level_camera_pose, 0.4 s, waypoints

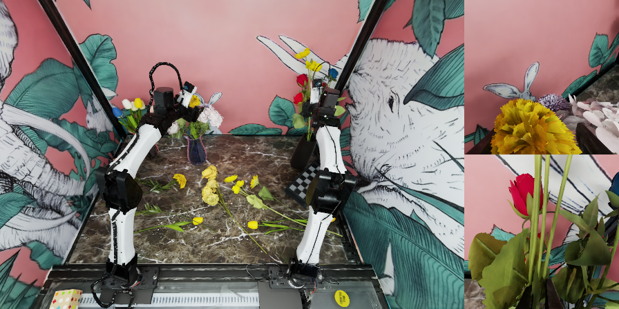R 357 532 742, 8 30 95, 98 -18 -3, 11. L -152 542 721, 49 31 82, 82 17 -55, 72. Camera 882, 1 77 63, 100 -2 0
R589633435508530595598482497011 L462635430549531582582517445072

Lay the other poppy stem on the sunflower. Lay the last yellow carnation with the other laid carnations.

R589633435508530595598482497006 L461634431548530583582519446061
